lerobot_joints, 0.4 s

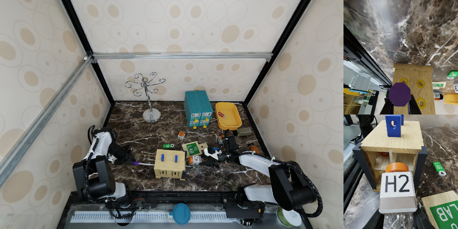R joints 15 76 26 -12 -65 -59, 184 -99 105, -4 93 -37, 100 4 -2, 38. L joints 17 81 54 -82 27 -64, 166 278 119, -14 -53 -84, 99 -9 -10, 17. Camera -137 68 883, 65 0 -76, 0 -100 1
{"right_j1.pos": 14.5, "right_j2.pos": 76.1, "right_j3.pos": 26.4, "right_j4.pos": -12.1, "right_j5.pos": -65.2, "right_j6.pos": -58.8, "right_grip.pos": 41, "left_j1.pos": 17.0, "left_j2.pos": 81.2, "left_j3.pos": 54.0, "left_j4.pos": -82.3, "left_j5.pos": 27.1, "left_j6.pos": -64.0, "left_grip.pos": 19}

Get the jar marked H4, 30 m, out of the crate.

{"right_j1.pos": 14.9, "right_j2.pos": 79.0, "right_j3.pos": 26.5, "right_j4.pos": -8.0, "right_j5.pos": -66.7, "right_j6.pos": -57.2, "right_grip.pos": 34, "left_j1.pos": 17.0, "left_j2.pos": 81.2, "left_j3.pos": 54.0, "left_j4.pos": -82.3, "left_j5.pos": 27.1, "left_j6.pos": -64.0, "left_grip.pos": 0}
